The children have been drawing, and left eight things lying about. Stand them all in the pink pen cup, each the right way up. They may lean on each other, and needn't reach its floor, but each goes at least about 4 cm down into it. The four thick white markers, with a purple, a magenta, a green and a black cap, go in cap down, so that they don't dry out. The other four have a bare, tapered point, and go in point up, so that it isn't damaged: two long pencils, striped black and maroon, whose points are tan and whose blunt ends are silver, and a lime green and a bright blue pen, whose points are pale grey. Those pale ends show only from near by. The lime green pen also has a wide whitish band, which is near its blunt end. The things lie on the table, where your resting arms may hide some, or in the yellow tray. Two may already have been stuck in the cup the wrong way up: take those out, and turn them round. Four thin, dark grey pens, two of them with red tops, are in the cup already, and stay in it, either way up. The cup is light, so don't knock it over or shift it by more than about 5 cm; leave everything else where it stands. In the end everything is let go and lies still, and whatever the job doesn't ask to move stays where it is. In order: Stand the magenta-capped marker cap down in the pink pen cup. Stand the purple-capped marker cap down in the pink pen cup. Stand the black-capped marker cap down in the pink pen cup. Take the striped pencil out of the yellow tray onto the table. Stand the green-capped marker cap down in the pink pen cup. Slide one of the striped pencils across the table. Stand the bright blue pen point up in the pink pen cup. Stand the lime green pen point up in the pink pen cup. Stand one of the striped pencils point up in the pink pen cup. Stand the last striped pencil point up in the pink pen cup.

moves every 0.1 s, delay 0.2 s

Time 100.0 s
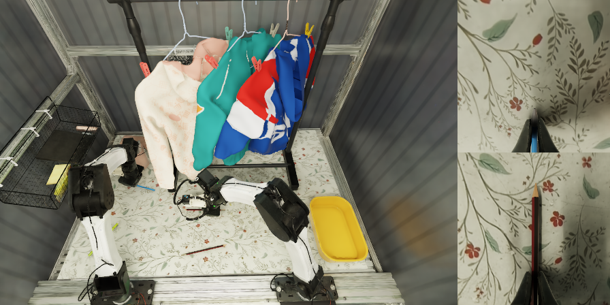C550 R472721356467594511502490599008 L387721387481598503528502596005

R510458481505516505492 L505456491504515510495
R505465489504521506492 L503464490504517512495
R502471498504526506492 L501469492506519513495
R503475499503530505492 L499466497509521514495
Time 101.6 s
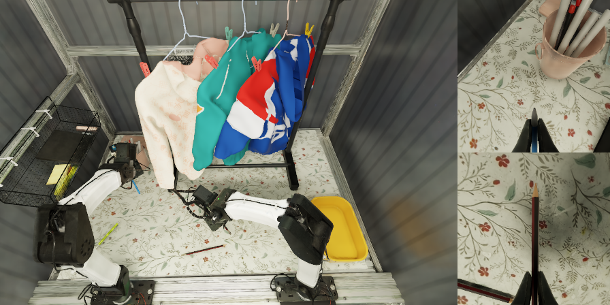C550 R485709342491595529581490558008 L391692385461574555582501557005

R496486506504533506492 L493433525530514517495
R497488506504534506492 L494431525531514516495
R498487506504534506492 L495430523531514516496
R499488506505534506492 L497429521532515516495
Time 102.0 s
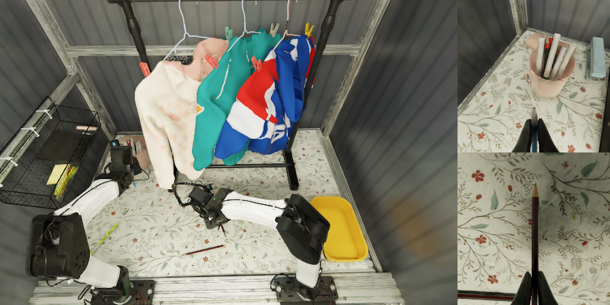C550 R486708342498595531594492533008 L390684390462557573590503544005

R499489505505533506492 L498427519532515517495
R498491505505533506492 L499435514527511513495
R498493505505533506492 L499442511522508509495
R498498505505533505492 L500449507517505506495
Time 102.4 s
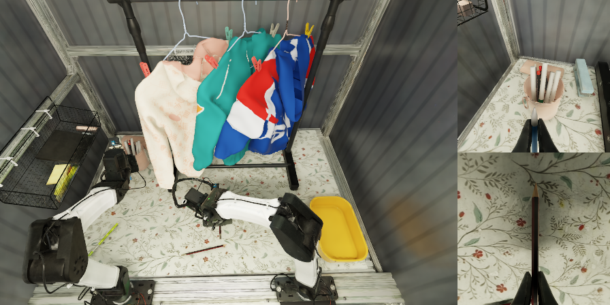C550 R487709342505595530600493503008 L389676394467538586594507533005

R499502504506533505492 L498457504514503504496
R498507504506527505492 L497461502512501503496
R496508505506520504492 L497462501512501503496
R495508507506514504492 L497467501510501502496
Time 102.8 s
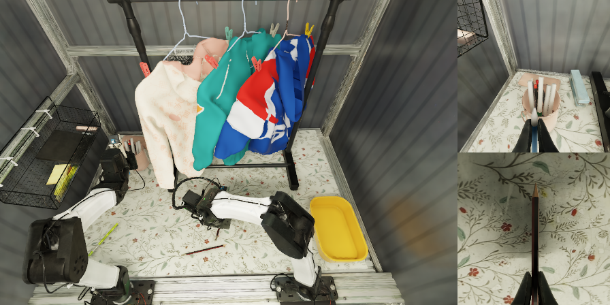C550 R488713341513595527596494474008 L390672396469530590595509530005

R495509507506510504492 L498476501507500501496
R495506507506508503492 L499488502503500501496
R494503507506505503492 L500495502
R493502508506503503492 L500496502
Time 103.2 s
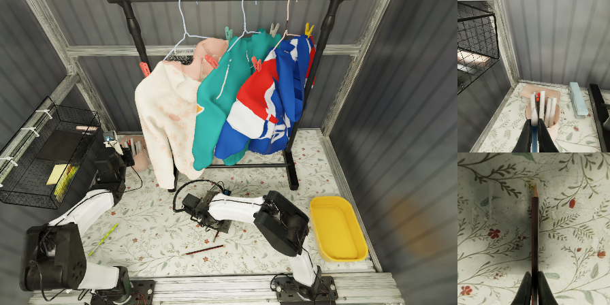C550 R489718340516595525592494462008 L389664396469522593595508530005

R494502508506502503492 L500498502
R494502508506502503492
R494502507505502503492 L500502501
R494503506504502503492 L500504500
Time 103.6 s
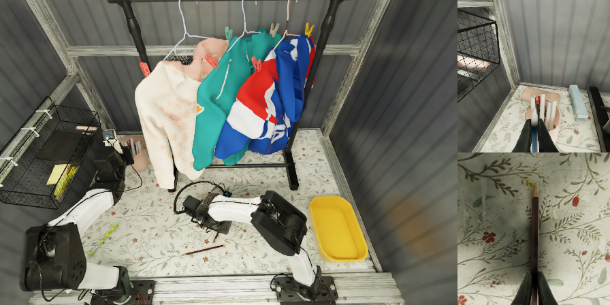C550 R489721341516595526592495460008 L389662397469520593595508530005

R494502504503502502492 L500504500
R494502503503501502492 L500504500
R495502503502501502492 L500504500
R494501502502501503492 L500504500
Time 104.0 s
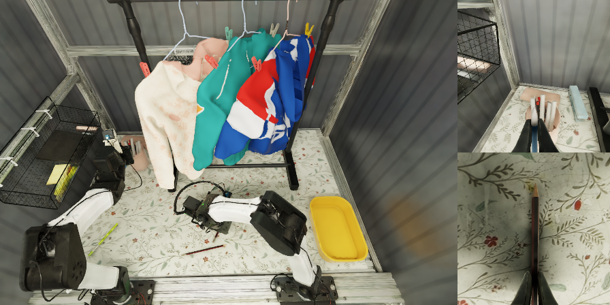C550 R489721342516594529592497460008 L389662397469520593595508530005

R495501502501502503492 L500504500
R495501502501502503492 L501504500
R495501501 L501503500
R495500501 L500503500
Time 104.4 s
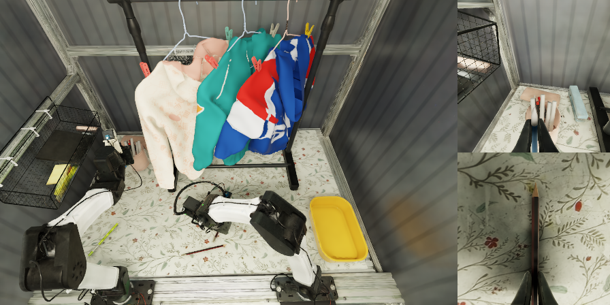C550 R489721342516594530592497460008 L389662397469520593595508530005

R497500500 L501502500
R497500500 L501502501
R497500500
R498500500
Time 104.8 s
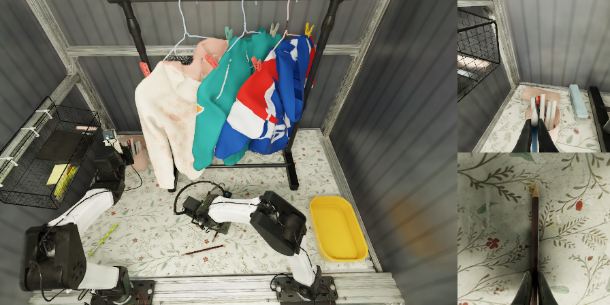C550 R488721342515594530591498458008 L389662397469521593595508530005

R498500500
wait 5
L498498511502500500495
L496497521503500501495
L493495534505500502495
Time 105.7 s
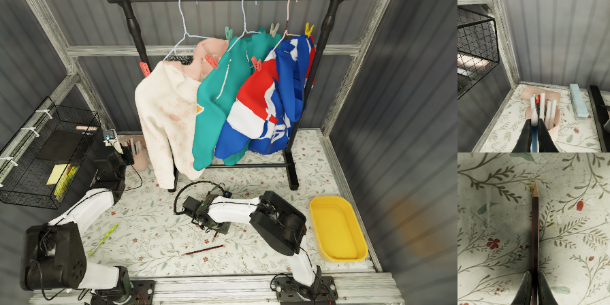C550 R488721342515594530591498458008 L389663397469521593595508530005

L491492540508500502495
L489488542509500503495
L488488543510500504495
L488488543510500504495
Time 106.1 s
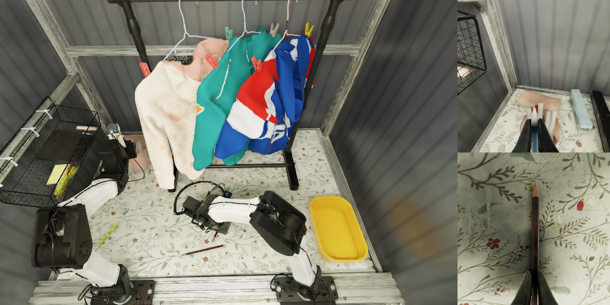C550 R488721342515594530591499458008 L388665408469520593595508530005

L490490533509500504495
L491502524507500503495
L491512517506500502495
L493522508505500502495
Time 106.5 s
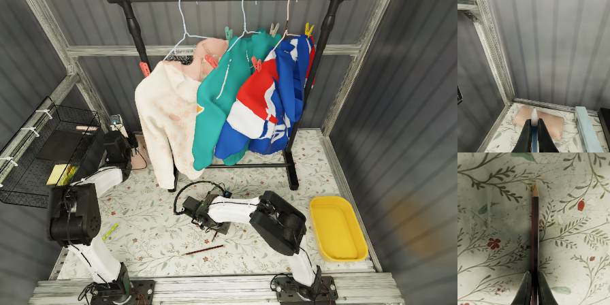C550 R488721342515594530591499458008 L385665421469513594595508530005

L494529499504500502495
L496529491503500502495
L497530488
L496525490
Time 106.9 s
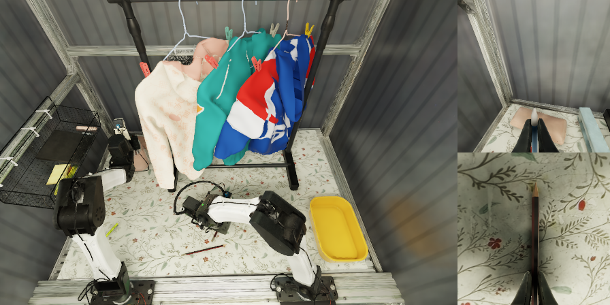C550 R488721342515594530591499458008 L384672424469511594595508531005

L496522491
L496518492
L496517492
L497516492
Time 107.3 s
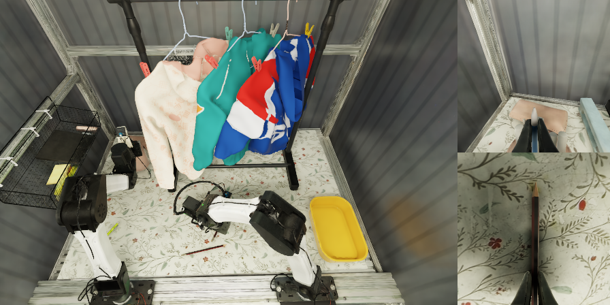C550 R488721342515594530591499458008 L384680422469510594595508531005

L497515493
L497514493
L497515493
L497517492
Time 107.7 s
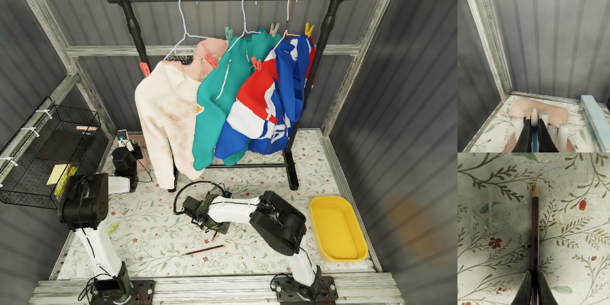C550 R488721342515594530591499458008 L384683421469508595595508531005

L496518493
L496516493
L496512494
L497510494
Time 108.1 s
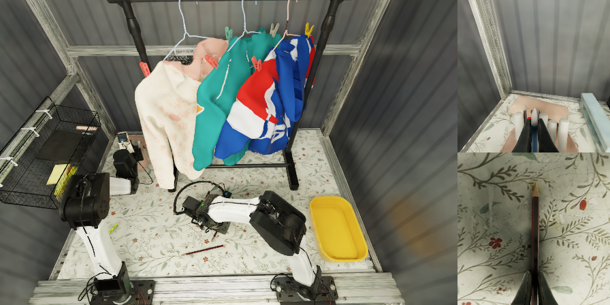C550 R488721342515594530591499458008 L384685420469507595595508531005

L497510494
L497511494
L497511494
L497510496
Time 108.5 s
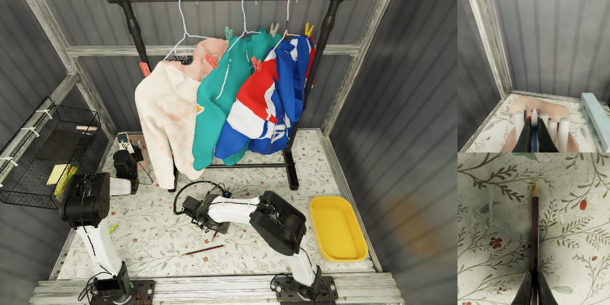C550 R487721342514594530591499458008 L384685420469507595595508531005

L498506498
hold
hold
hold
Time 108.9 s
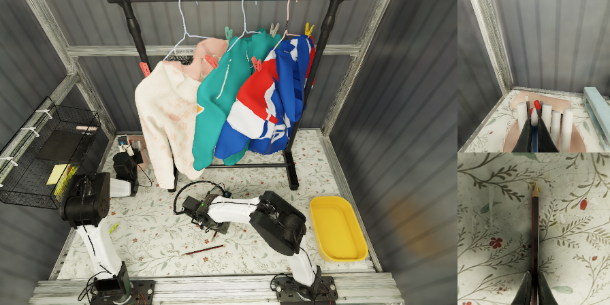C550 R487721342514594530591499458008 L383688419468509594595509531005

hold
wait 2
R500500500500500500514 L500500500500500500514
R500500500500500500514 L500500500500500500514
R500500500500500499512 L500500500500500500511
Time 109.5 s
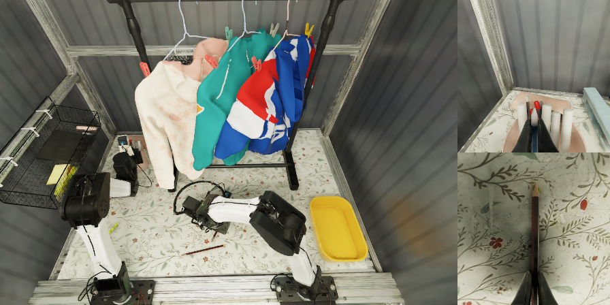C550 R487722342514594530591500458009 L383688419469508595595509531006

R502499501
R502499502
R503499502
R502492502 L501497496
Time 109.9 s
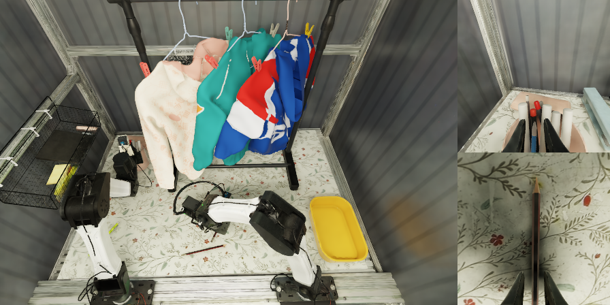C550 R487722342513595529591500459021 L383688419469508595595509531018

R502485502 L503494493
R511475504502503499500 L506486481500500500510
R522468506503505500500 L509477471499500500510
R527465506503507501500 L511473469498501500506
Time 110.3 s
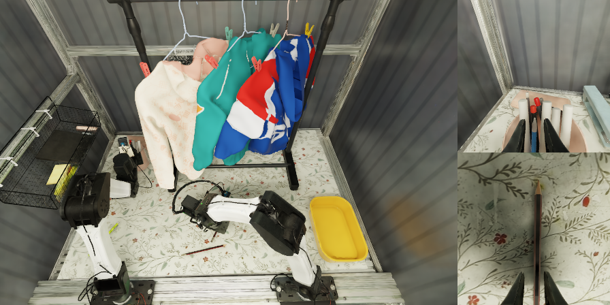C550 R486720342513595528591499459021 L383689417469509594595509531020

R536465510504510502500 L509474472495502501500
R546473511504513502500 L508484473491503502500
R553481510504515501500 L508498471485503502500
R540487507504512500500 L508504478486503502500
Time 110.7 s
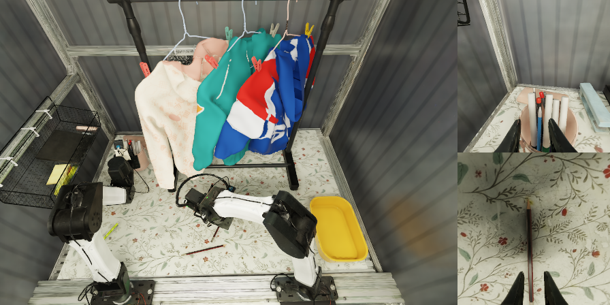C550 R491711344512595529589503454021 L384682408469511594595510530027

R537487507505511502500 L507507480485503502500
R539489508505512503500 L506511480484504502500
R547489509505515503500 L506513477482504502500
R536488511506512504500 L505508482486504501500
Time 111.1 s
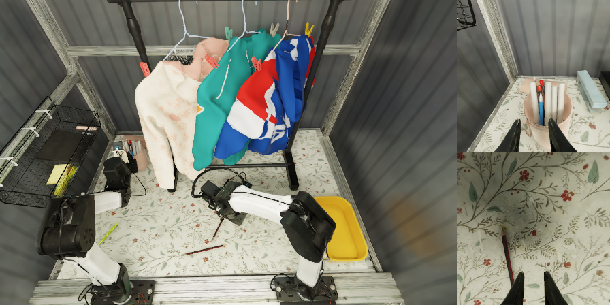C550 R504708346516594529583504444021 L386682401471522593595516526027

R534489510506512504500 L503508481486503502500
R537491509507512504500 L501511479484503502500
R544492509507514504500 L501511476482504502500
R535492509506512503500 L501507481486503501500
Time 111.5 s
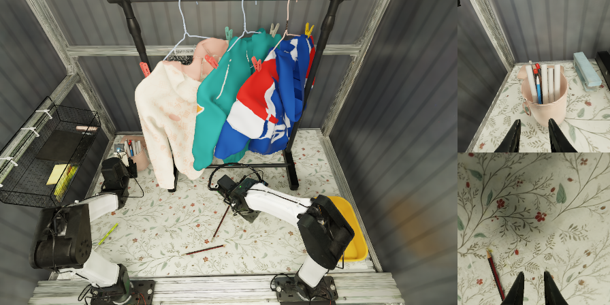C550 R516706348517594529575507434021 L387685396474534590596521520027

R533492509507511503500 L501507481486503501500
R536493508506512503500 L502507481486503502500
R544493507507514503500 L501505479485504502500
R535492507506511503500 L501498484489503502500
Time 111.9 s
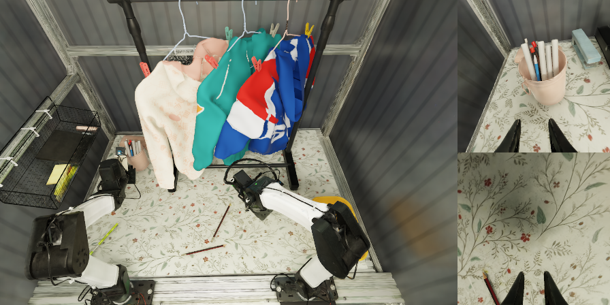C550 R527705351518594530565512425021 L387690390476547585596524514027

R533493506506509503500 L500496484489503502500
R535495506506509503500 L500497484488503502500
R543495505507512504500 L500497481486504502500
R532495504506509503500 L500495485490503502500
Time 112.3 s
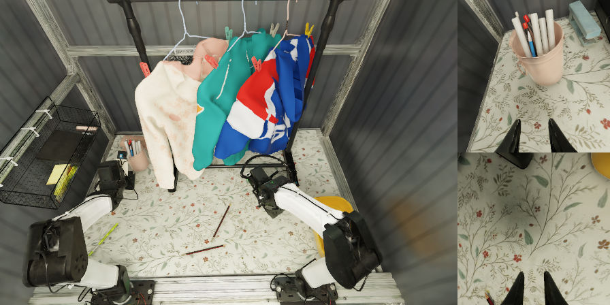C550 R539703352520593531554516417021 L387694385477559578596528507027

R530495505506508504500 L500496482488503502500
R531496505506508504500 L500499479486504502500
R535497504506510504500 L499498478485504502500
R523496503506506503500 L499499473482505502500
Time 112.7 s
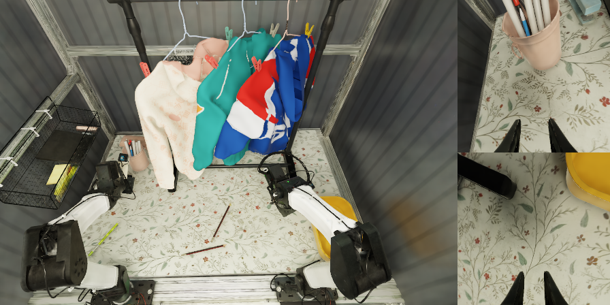C550 R551702354523592532542520412021 L387697380478568570595530500027

R508497503505501503500 L500502468479505503500
R499499502504498502500 L500504464476506503500
R499499501503499502500 L500506460475506503500
R499499501503499501500 L498507458473506503500
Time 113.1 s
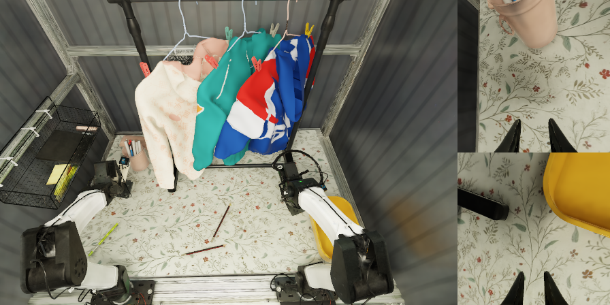C550 R559701354524591533534524409021 L386700373480579557595531491027

R500498501503499501500 L498509456472506503500
L497509455471506503500
L496511454470506503500
L495510453469506503500
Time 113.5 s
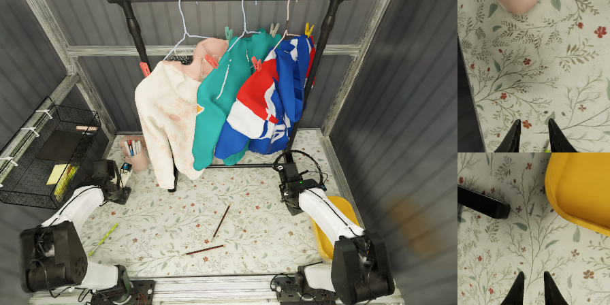C550 R559701355523591534535525410021 L386703363482590539593529477027

L494508453470507503500
L494505454471506503500
L493502458474506502500
L494499464477505502500
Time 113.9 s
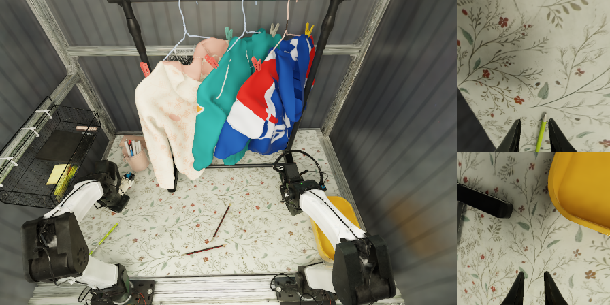C550 R558701355522591536536527410021 L385708352482597515591523465027

L495496473484503502500
L496495476486503502500
L496494478487502501500
L495495479487502501500
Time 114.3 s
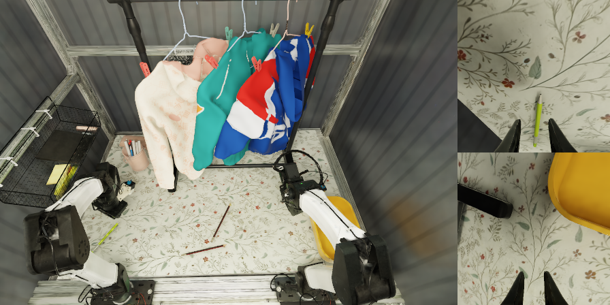C550 R558701355522591536536527410021 L383710345481598499589517457027

L495495480487502501500
L496494480488502501500
L496494480488502501500
L496493481489502501500
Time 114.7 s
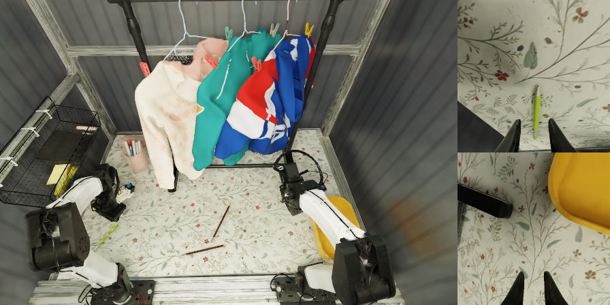C550 R558701355522591536536527410021 L382711342481598492588514454027

L497493484490501501500
L498492487492501501500
L499491489494500501500
L499491489494500501500
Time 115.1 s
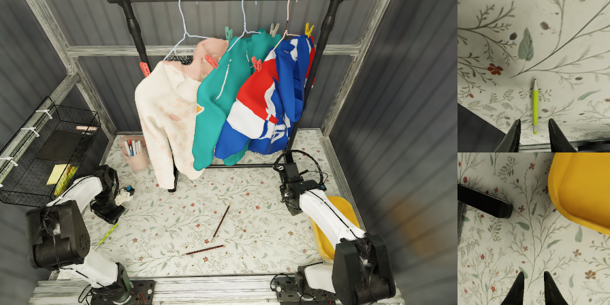C550 R558701355522591536536527410021 L381711339480597487587511452027

L499491490494500501500
L499491490495500501500
L500493491495500500500
L501496490496500500500
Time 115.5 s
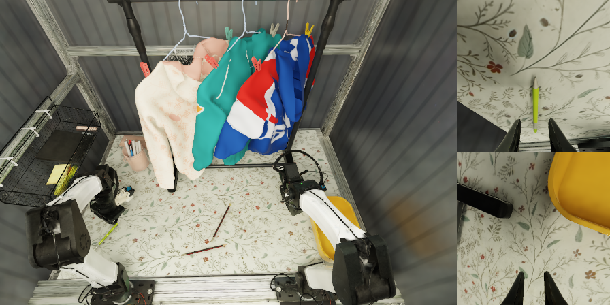C550 R558701355522591536536527410021 L381710339480597486587511452027

L501497493497500500500
L500498496
hold
hold
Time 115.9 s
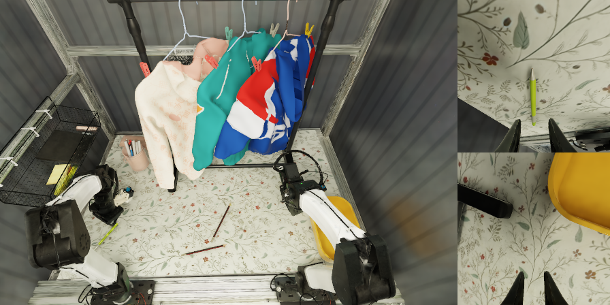C550 R558701355522591536536527410021 L381709337480596481587509451027

L500499502
L500499502
L500499502
L500499502
L500499502
hold
L498510504
L496518506
L495524507
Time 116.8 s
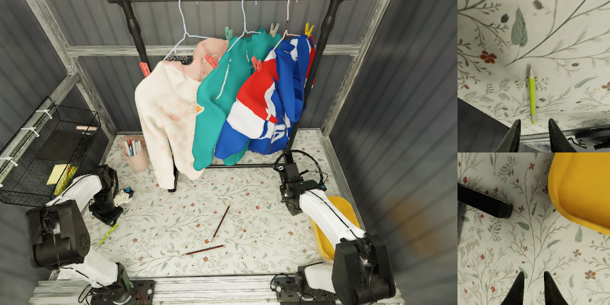C550 R558701355522591536536527410021 L381709336479596481587509451028

L496528504
L498526500
L500523499
L500520497
